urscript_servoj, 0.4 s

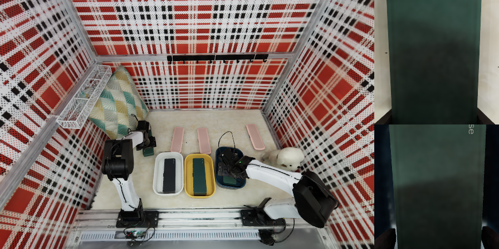R joints 39 78 39 -37 15 45, 224 -180 48, 33 -6 -94, -17 -99 1, 87. L joints 1 111 68 -27 -4 -11, 418 319 19, 32 8 -94, 22 -98 0, 68. Camera -118 54 888, 64 0 -77, -1 -100 -1
servoj([0.6762, 1.3622, 0.6822, -0.6532, 0.2649, 0.7930]) # right
rq_move(2) # right
servoj([0.0129, 1.9406, 1.1906, -0.4792, -0.0741, -0.1984]) # left
rq_move(58) # left

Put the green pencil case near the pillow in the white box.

servoj([0.5964, 1.3153, 0.8798, -0.8724, 0.2334, 0.6886]) # right
rq_move(0) # right
servoj([-0.1035, 1.7523, 1.3318, -0.8091, -0.0929, -0.2750]) # left
rq_move(103) # left
